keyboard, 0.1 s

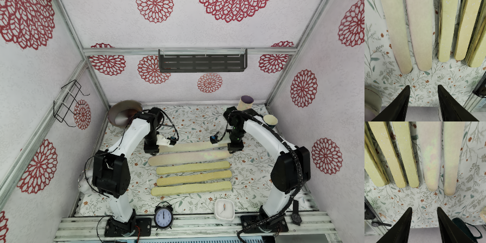R 248 753 447, -1 100 3, 0 -3 100, 49. L -142 758 436, 0 100 1, 4 1 -100, 49. Camera 892, 0 77 63, 100 0 0

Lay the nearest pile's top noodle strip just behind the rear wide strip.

R> x1 L> d1 x1
